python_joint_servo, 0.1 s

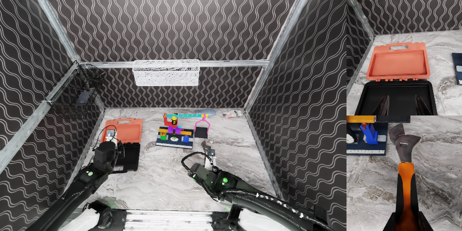R joints 58 57 43 -53 39 55, 200 -186 157, 68 -8 -72, -10 -100 2, 26. L joints -22 49 36 -16 -28 -7, 300 271 220, 88 16 -44, 11 -98 -13, 35. Camera -82 -44 870, 66 4 -75, 3 -100 -3
right.servo_j([1.015, 0.997, 0.750, -0.932, 0.673, 0.958])
right.gripper.move(0.026)
left.servo_j([-0.388, 0.847, 0.622, -0.287, -0.492, -0.121])
left.gripper.move(0.035)

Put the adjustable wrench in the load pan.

right.gripper.move(0.000)
left.servo_j([-0.356, 0.808, 0.615, -0.318, -0.464, -0.095])
